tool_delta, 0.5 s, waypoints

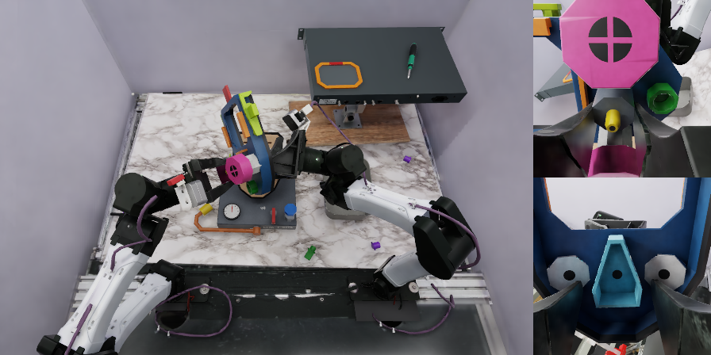R -12 573 356, -93 -38 -3, -35 83 42, 70. L -63 563 340, 95 -19 27, 32 52 -79, 36. Camera 956, 0 87 49, 100 -1 0

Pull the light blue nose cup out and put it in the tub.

R501499499500499499459 L499500501500500500483
